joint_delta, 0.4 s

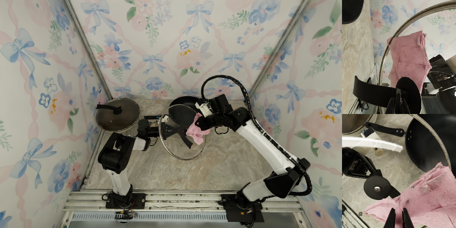R joints 32 88 95 -59 -11 9, 315 -67 277, 40 48 -78, 51 -82 -25, 9. L joints -17 104 42 68 70 -95, 322 43 194, 6 -100 4, 1 4 100, 6. Camera -118 78 882, 63 -1 -77, 1 -100 1

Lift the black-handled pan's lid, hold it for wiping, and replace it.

R506510485526501505491 L500501499500500494494
